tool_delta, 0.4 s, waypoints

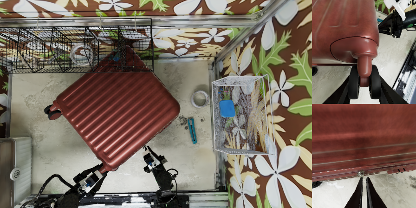R -40 809 -153, -46 49 74, 85 0 52, 7. L -239 740 -234, 53 71 46, 65 1 -76, 46. Camera 933, 0 100 7, 100 0 0

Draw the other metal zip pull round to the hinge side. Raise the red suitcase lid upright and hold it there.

R505558507495498503493 L500500500500500500455
